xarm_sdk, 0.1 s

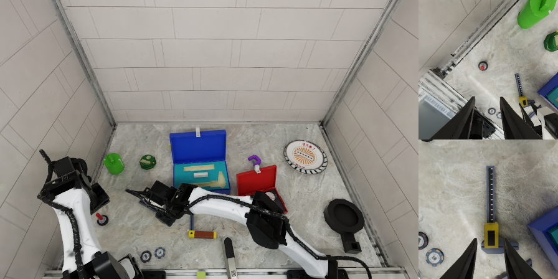R 226 223 44, 19 36 -91, 88 -47 0, 42. L 194 435 177, 22 18 -96, 71 -71 3, 41. Camera -122 66 886, 65 -1 -76, -1 -100 1
right.set_servo_cartesian([225.7, 223.1, 43.8, 179.9, -24.1, 61.8])
right.set_gripper_position(390)
left.set_servo_cartesian([194.3, 435.0, 176.6, 177.9, -16.5, 45.7])
left.set_gripper_position(387)

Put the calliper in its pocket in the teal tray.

right.set_servo_cartesian([228.7, 228.0, 37.0, 180.2, -25.5, 61.6])
left.set_servo_cartesian([194.4, 435.1, 176.2, 177.9, -16.5, 45.7])
left.set_gripper_position(397)
